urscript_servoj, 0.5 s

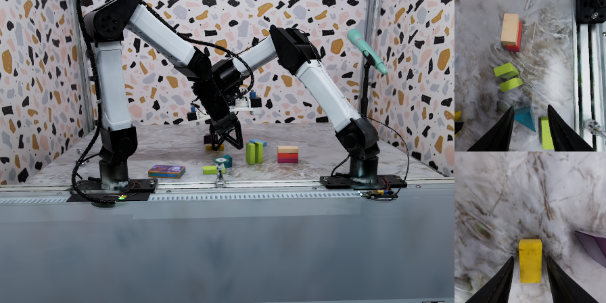R joints 43 135 108 -52 -11 -41, 343 55 17, 1 26 -97, 100 -8 -1, 50. L joints -56 86 50 -27 14 26, 154 -4 75, 3 -50 -87, -100 -6 1, 50. Camera -866 68 347, 96 -4 -28, -4 -100 0
servoj([0.7568, 2.3513, 1.8803, -0.9137, -0.1885, -0.7192]) # right
rq_move(119) # right
servoj([-0.9843, 1.5039, 0.8766, -0.4716, 0.2481, 0.4559]) # left
rq_move(119) # left

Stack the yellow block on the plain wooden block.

servoj([0.7569, 2.3513, 1.8796, -0.9113, -0.1870, -0.7188]) # right
rq_move(255) # right
servoj([-0.9843, 1.5050, 0.8766, -0.4716, 0.2481, 0.4559]) # left
rq_move(117) # left
